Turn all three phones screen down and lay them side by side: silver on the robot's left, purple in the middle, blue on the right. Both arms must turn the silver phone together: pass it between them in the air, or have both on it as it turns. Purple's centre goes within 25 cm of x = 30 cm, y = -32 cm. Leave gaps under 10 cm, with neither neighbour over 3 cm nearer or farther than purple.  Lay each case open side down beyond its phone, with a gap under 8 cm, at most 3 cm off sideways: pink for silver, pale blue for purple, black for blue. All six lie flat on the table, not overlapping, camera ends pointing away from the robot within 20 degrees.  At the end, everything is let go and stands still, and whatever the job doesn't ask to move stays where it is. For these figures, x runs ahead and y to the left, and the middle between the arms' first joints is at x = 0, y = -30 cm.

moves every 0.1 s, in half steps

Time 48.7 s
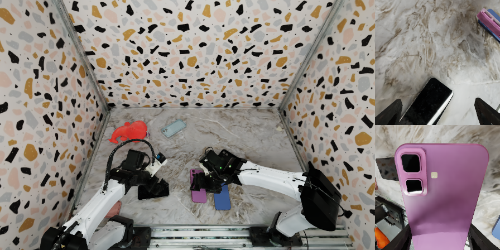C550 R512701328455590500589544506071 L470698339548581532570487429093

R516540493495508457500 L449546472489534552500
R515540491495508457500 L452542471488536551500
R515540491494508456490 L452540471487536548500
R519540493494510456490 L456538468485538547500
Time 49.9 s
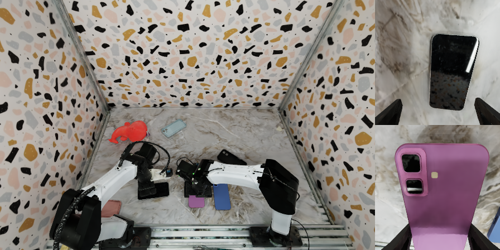C550 R510714327494600503600506504071 L457708338507599511522510403093

R529536492494506482490 L477514465478514517500
R529538492496506484490 L480514464479512515500
R530536490494506482504 L481514465480508514500
R532538489494506482500 L485512467479506511500
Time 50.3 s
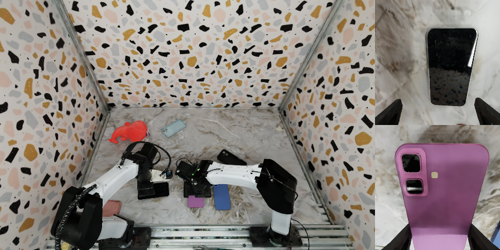C550 R510716328493600504600506504071 L456708337503599510515509402093

R533540488493506481500 L487510468480502509500
R535538489493506481500 L487510468481500507500
R535538489493506481490 L488510467481500507500
R536534487493506481490 L488510467482500506500
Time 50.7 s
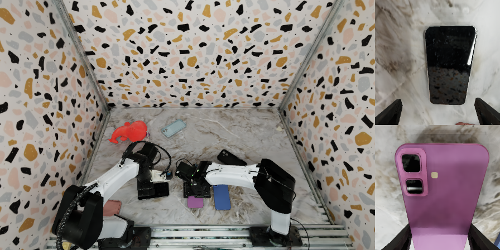C550 R509718328493600504600507504071 L456709336502600507515507401093

R536530487493506481504 L490508470484500507500
R536528487493506481500 L492506479488500504500
R536528487493504481500 L495504485493500503500
R536526487493504481490 L497502493
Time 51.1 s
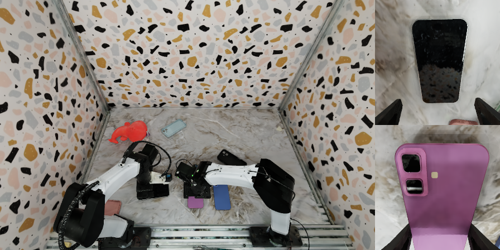C550 R510719328495600503600505503071 L455709334500600502514502401093

R533524488493504484490
R527514491496504488504
R518504494498502492500
R508500498
